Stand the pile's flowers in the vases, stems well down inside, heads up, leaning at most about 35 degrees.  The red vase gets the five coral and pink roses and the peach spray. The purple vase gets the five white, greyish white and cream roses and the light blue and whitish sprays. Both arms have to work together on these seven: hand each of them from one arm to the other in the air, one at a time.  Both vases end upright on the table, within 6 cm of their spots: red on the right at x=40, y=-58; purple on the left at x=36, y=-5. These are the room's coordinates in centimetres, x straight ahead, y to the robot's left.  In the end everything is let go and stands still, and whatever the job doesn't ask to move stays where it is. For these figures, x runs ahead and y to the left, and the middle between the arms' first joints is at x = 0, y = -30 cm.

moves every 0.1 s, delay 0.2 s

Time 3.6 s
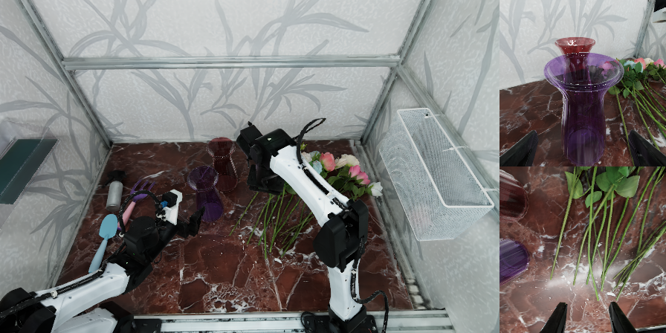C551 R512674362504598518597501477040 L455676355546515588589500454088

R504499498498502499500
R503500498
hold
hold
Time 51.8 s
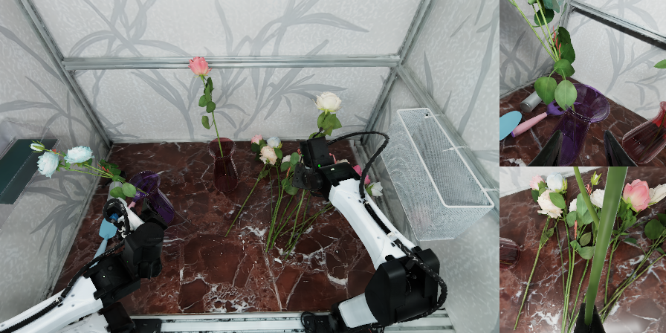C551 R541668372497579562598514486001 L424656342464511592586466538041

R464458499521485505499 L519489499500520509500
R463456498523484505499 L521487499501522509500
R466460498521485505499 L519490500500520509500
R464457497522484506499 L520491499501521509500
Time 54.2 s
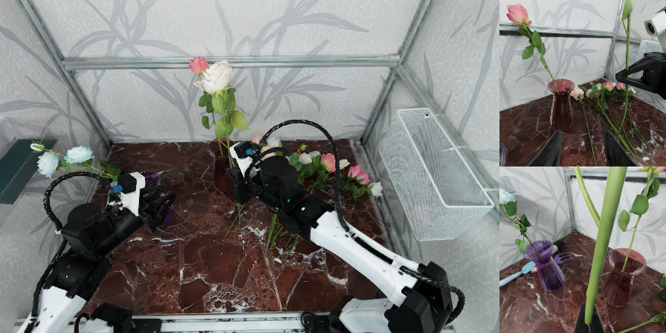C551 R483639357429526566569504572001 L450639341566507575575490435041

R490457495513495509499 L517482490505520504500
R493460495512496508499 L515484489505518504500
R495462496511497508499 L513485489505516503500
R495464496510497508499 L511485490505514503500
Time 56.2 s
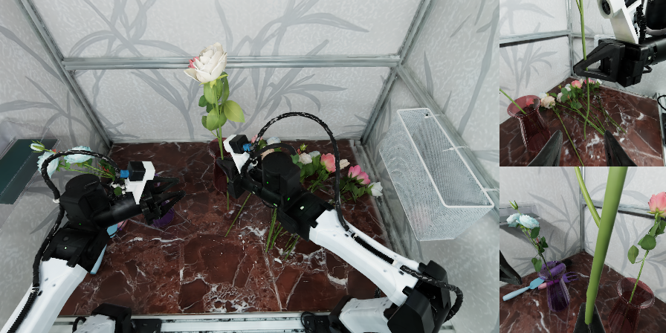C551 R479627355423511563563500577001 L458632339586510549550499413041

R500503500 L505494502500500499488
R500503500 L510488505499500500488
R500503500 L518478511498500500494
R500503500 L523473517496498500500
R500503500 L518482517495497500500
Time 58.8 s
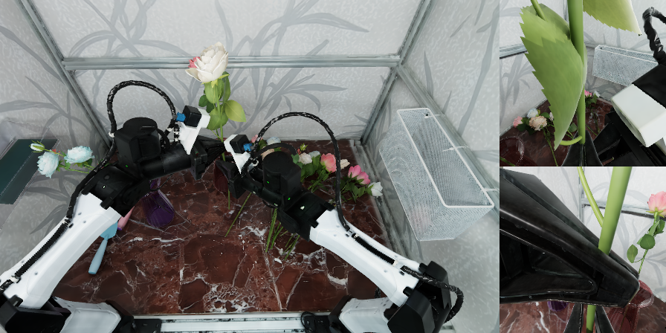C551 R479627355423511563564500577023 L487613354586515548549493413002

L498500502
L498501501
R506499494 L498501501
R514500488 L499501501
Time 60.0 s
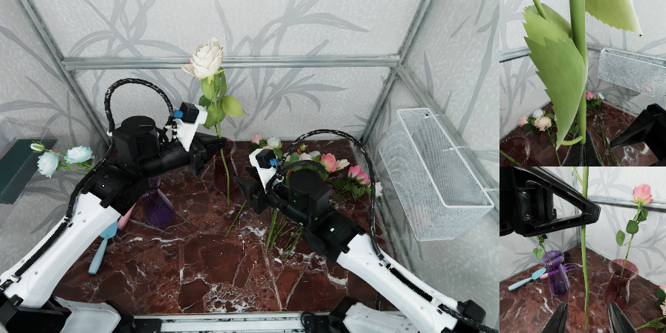C551 R494630346427514567568504573039 L484611357584514553554493416002

R530523512487516502500 L465482502499486500498
R530522511488517502500 L462482502499484500498
R530521510488517502500 L461483503498483500498
R531521511488517502500 L457484504497482500498
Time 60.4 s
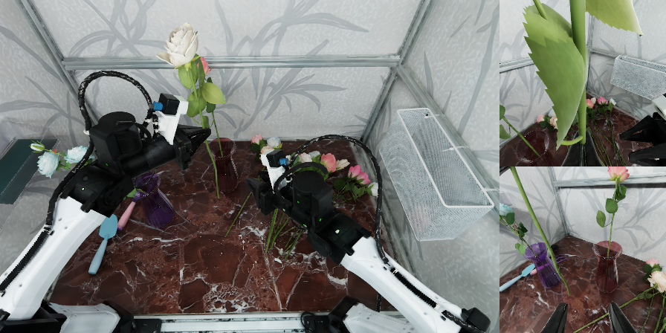C551 R502637349438524575578514561039 L474603359575511565566494425002

R533521511487518502500 L455482505497481500498
R533522511487518502500 L454482504498481500498
R532522509487518502500 L455484503497481500498
R534522510487518502500 L455486503497481500498
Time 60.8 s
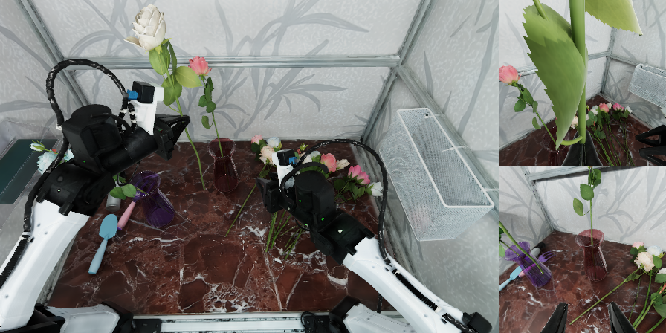C551 R510643352449533580586520547039 L462596362562509578579493439002

R535522510486519502500 L455486503497480500498
R532520510488518502500 L461490503496483500498
R533522510486519502500 L462492504496483500498
R536522512486521502500 L462494507495483501498
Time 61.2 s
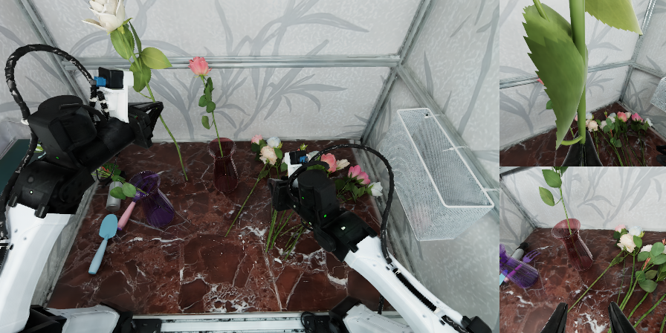C551 R519649355462543582592526529039 L449587363546507588589492454002

R541522514484523502500 L465499509494484501498
R542521514484524503500 L469500509494486501498
R543520513484524503500 L476505506494489501498
R542522511484524503500 L482506504494492501498
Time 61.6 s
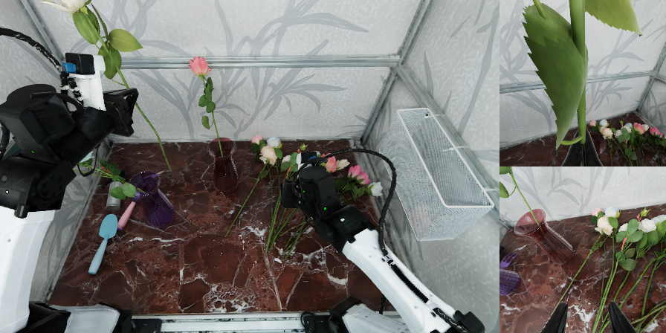C551 R527657358475554580595529510039 L439582364533506594594491467002

R542522510484524502500 L489509503494495501498
R541522510484524502500 L493510502495497501498
R542522510484524502500 L496511502495498501498
R542522510484525501500 L497511501496498501498
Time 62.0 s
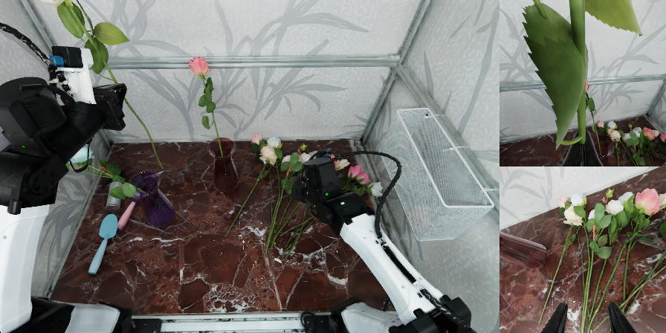C551 R540666363493569572593530480039 L435580365526508596596491475002

R542523509484525501500 L497510501496499501498
R542523508484524501500 L497510501497499501498
R543523507483524501500 L498509501497499501498
R543523506483524501500 L500507501
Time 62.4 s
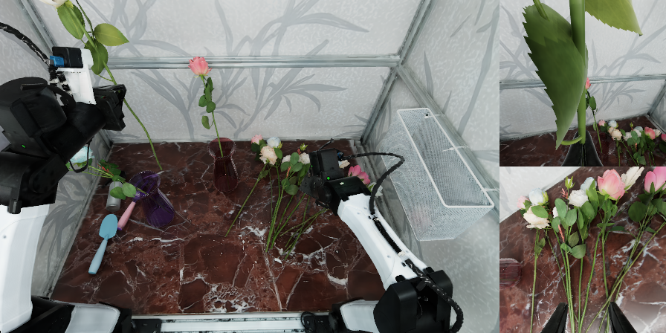C551 R550673367505580560587526458039 L434581365525509596597491476002

R541523506483524500500 L500505500
R541524504483524500500 L500503500
R539522503483523500500
R536519501485520499500
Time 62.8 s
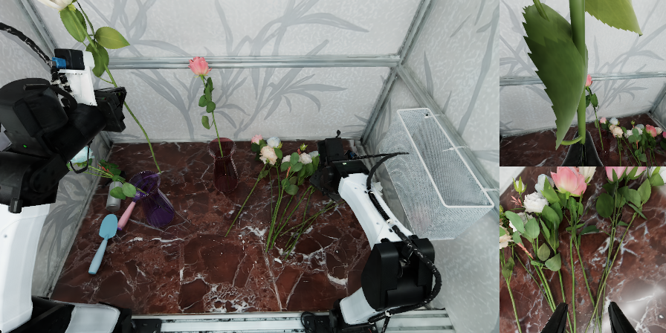C551 R562681371515589544575519436039 L434583366524511596597491477003

R531516498487517499500 L500498498
R521509494490512498500 L500498498
R519507494491511498500 L500498498
R518506495492510498500 L500497498
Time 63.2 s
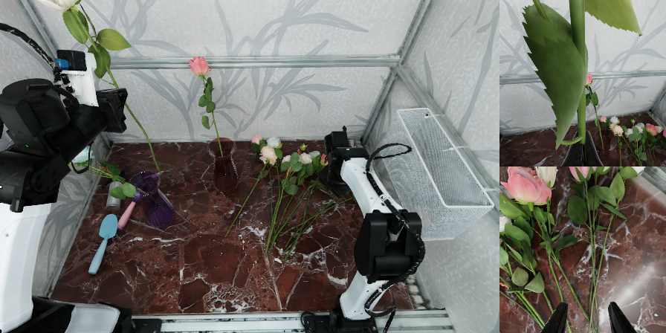C551 R571687374520594527561510421039 L434584366524512596597491477003

R520507497492510498500 L500497499
R519508495492509498500 L500498499
R517507495493508498500
R516505495493508497500
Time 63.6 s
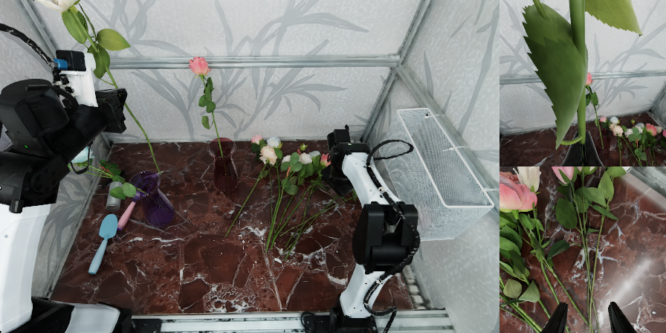C551 R574689375521596521555506417039 L433584366524512596597491477003

R516505496494508497500
R516506496493508497500
R514505494494506498500
R512503493495505497500
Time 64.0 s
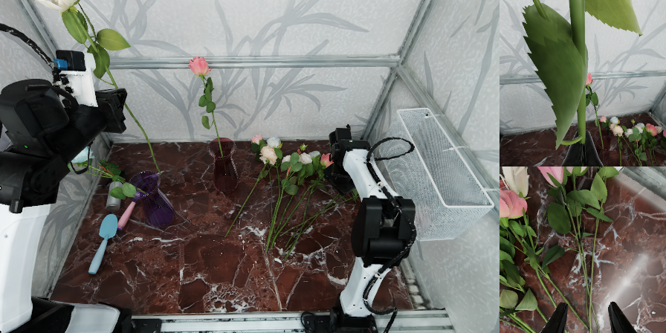C551 R576691375522596517552503415039 L433584366524512596597491477003

R510501492496504497500
R509500493497503497500
R509500494497503497500
R509500494497503497500
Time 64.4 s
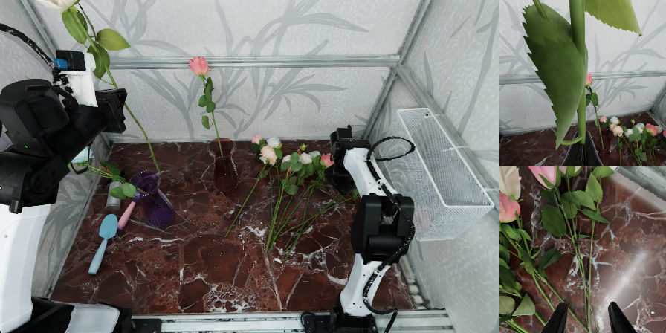C551 R577691375522597515550502413039 L433583366524512596597491477003

R508500495497503498500
R506500496498502498500
R503501498
hold
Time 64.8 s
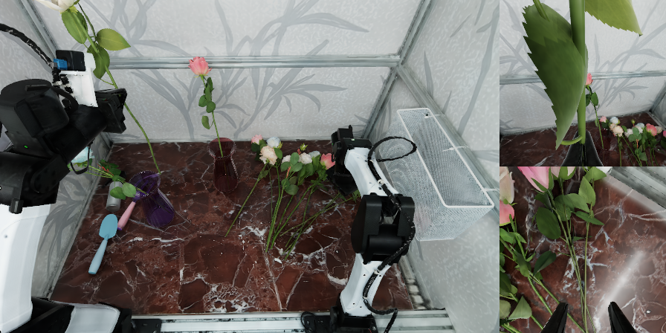C551 R579691374524596512548499412039 L433583366524512596597491477003

hold
hold
hold
hold
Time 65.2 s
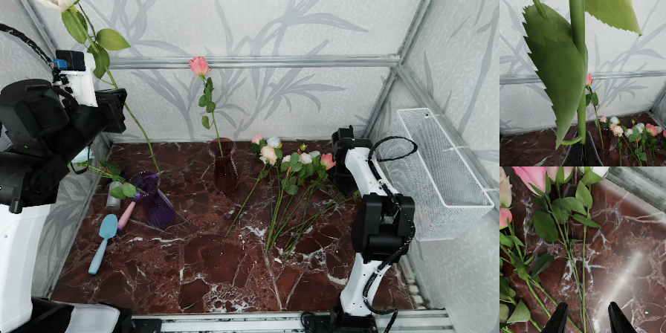C551 R579691374525596512547498412039 L433583366524512596597491477003

hold
R501506501499500503485 L498499500500498500498
R502511502497500505485 L495500500500495500498
R505521505495500510492 L491501501500490500498
R507527507494500513500 L488503502499486500498
R507532509494500517500 L484505502499480499498
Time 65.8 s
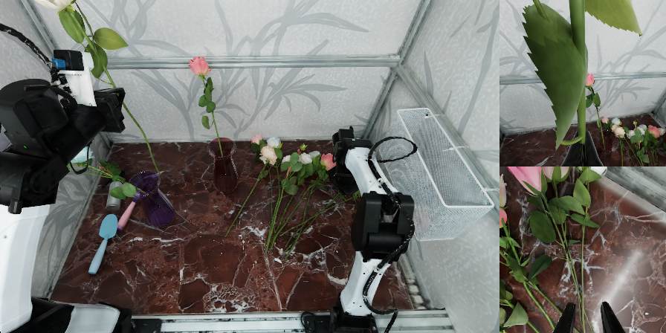C551 R580694374524597509546497411025 L432583366521511597598491480003

R506534509494499519500 L479508503499476499498
R502534509495498517500 L475509504498472499498
R499533507496498515500 L471511505498469499498
R494528505498497511500 L471511506498468499498
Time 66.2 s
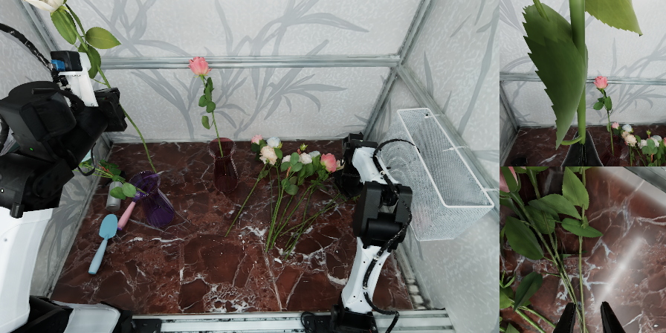C551 R586706377510600500543496410025 L428583365502510599600491499003

R493524506501497508500 L471513507497468500498
R494521506503497505500 L473514508497469500498
R495523504503498504500 L474512506497470500498
R496523501502498503500 L477521503497473500498
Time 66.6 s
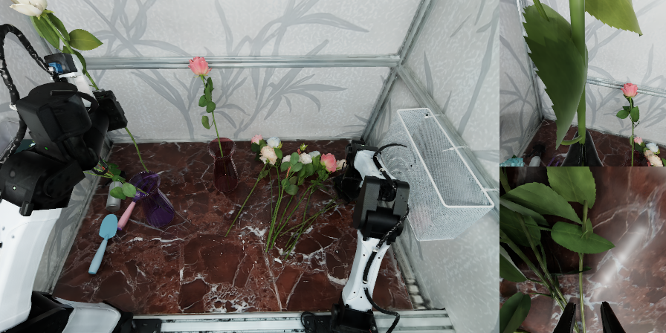C551 R585714378503600497544496410025 L421584366473510596596489528002

R496521502501498503500 L480530502497477501498
R497514502501498503500 L487545502496484501498
R497509502501498503500 L494550501497491501498
R496508500501498503500 L497547499500495500498
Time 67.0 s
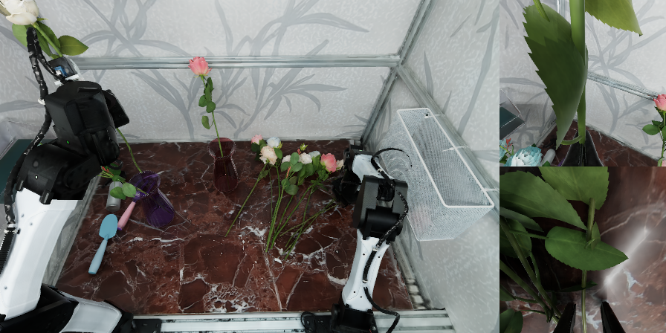C551 R585719377503600497544497410025 L415589366454512588588490547002

R496508500501498503500 L498542498502498498498
R496508500501498503500 L499526500504498498498
R496508500501498503500 L498527501503499497498
R496508500501498503500 L497533502503499496498
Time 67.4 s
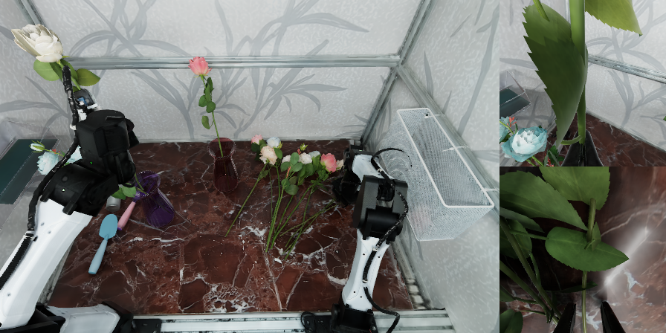C551 R585719377503600498544497410025 L413606365449514585585493552003

R496508500501498503500 L497533501501500497498
R496508500500498503475 L495536501501500496498
R496508500500499503475 L492537502502500494498
R497508497499499502490 L493536502501501495498
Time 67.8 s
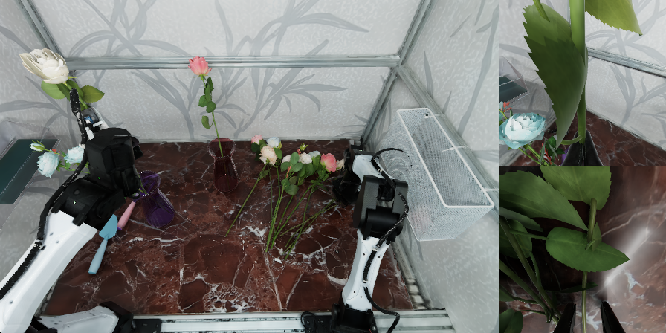C551 R585719378502600499544498410017 L413614365449513585585489552003

R497508494498499502500 L494536502501501495498
R497508494497499502500 L495533502501501495498
R497508494497499502500 L496532502501502494498
R497508494497499502497 L497525502501502495498
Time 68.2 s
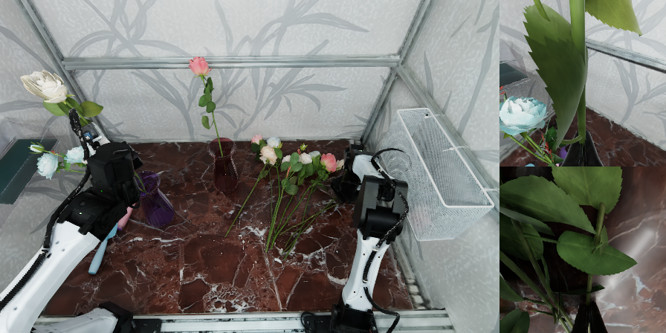C551 R585719379502600501545500410004 L409625364449514585583483553003

R497508494497499502497 L498521502500502496498
R497508494497499502497 L499520502500501496498
R497508494497499502497 L499520501499501497498
R497508494497499502497 L499520501499501497498
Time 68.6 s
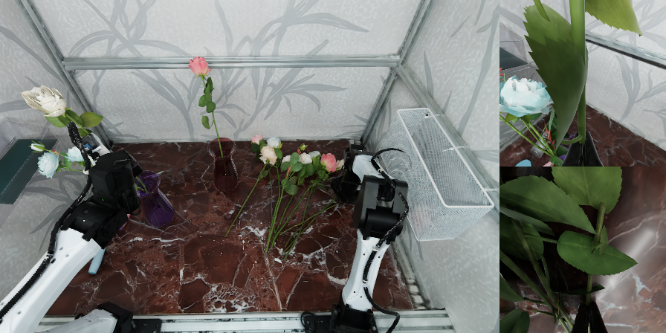C551 R585719379502600501545500411004 L408630364450515585583479552003

R497508494497499502497 L499519501
R497508494497500502497 L499518501499501498498
R497507494497500502497 L499519501
R497508494497500502497 L499518501499501498498
